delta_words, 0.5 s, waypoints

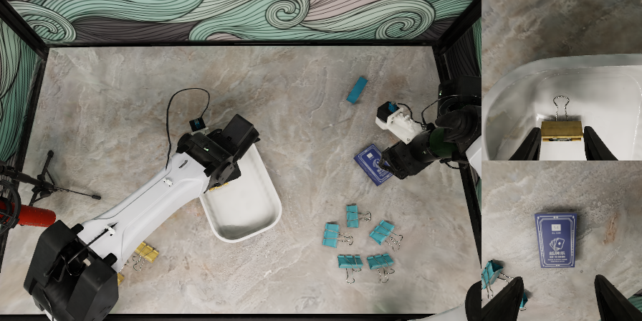R 341 657 219, -11 98 15, 83 1 56, 67. L -67 707 197, -9 97 22, 93 1 36, 44. Camera 753, -1 95 30, 100 1 0

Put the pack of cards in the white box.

R left 7 down 33 away 5 tipnear 4 ccw 1 tipright 2 open 13 L right 0 tipleft 1 close 44
